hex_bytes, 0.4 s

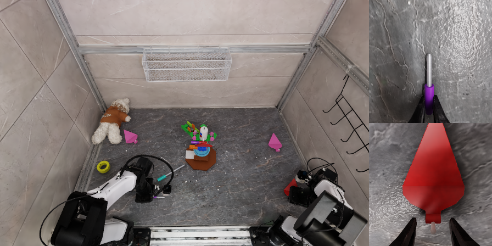R 503 872 267, 4 99 13, 95 0 -30, 44. L -157 879 289, 19 98 0, -1 0 -100, 10. Camera 897, 0 77 64, 100 0 0

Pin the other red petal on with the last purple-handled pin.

7F97FC7FE800800800854800800800800800800FFF
